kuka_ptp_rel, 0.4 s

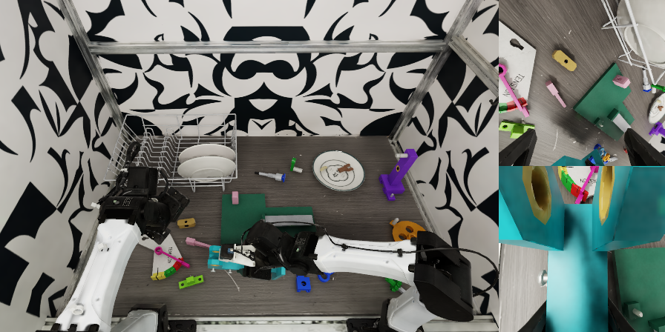R joints 66 93 59 -18 -4 -23, 163 81 104, 19 58 -79, 98 -6 19, 46. L joints 0 64 60 -57 11 -56, 261 264 186, 43 -22 -87, 68 -55 48, 85. Camera -125 73 887, 63 -2 -78, -1 -100 1

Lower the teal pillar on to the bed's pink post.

R: PTP_REL {A1 -0.03, A2 -0.51, A3 0.42, A4 1.73, A5 -0.15, A6 0.22}
R: GRIP(32.0)
L: PTP_REL {A1 4.36, A2 -1.29, A3 1.01, A4 -13.47, A5 20.40, A6 -9.57}
L: GRIP(83.8)
